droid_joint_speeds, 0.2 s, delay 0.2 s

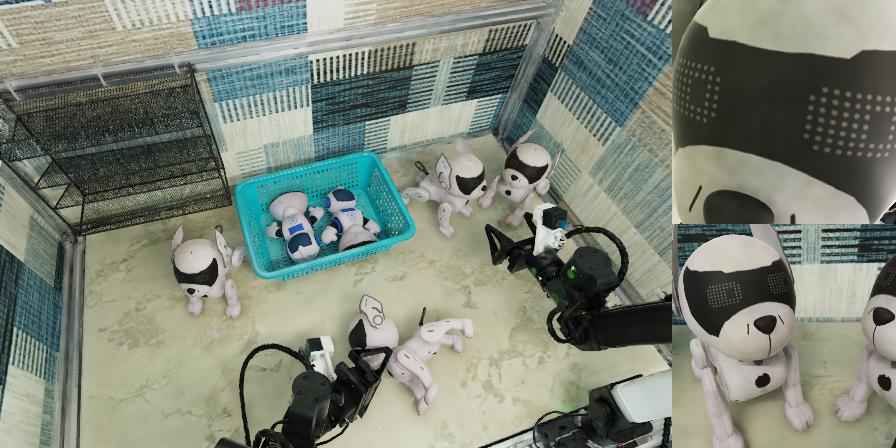R joints -2 84 13 67 -5 3, 373 -308 136, 100 4 -9, 3 -100 -6, 92. L joints -38 91 10 61 30 -85, 209 37 65, 34 -89 -30, 21 -24 95, 84. Camera 35 182 823, 54 -19 -82, -32 -95 1

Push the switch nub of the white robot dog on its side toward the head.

[0.00, 0.00, 0.00, 0.00, 0.00, 0.00, 0.00, 0.01, -0.75, 0.11, -1.21, -0.10, 0.39, 0.08]
